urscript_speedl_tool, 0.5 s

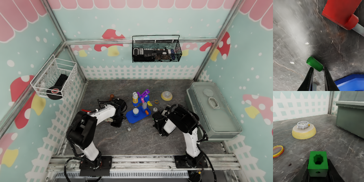R 258 857 482, 51 20 84, 86 -1 -51, 30. L -135 860 367, 2 100 1, 22 -2 98, 17. Camera 883, 0 78 63, 100 0 0

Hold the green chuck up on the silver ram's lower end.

speedl(in_tool([0.000, 0.000, 0.000, 0.00, 0.00, 0.00]), a=5) # right
rq_move(207) # right
speedl(in_tool([-0.002, 0.005, -0.032, -0.04, -0.04, -0.04]), a=5) # left
rq_move(145) # left
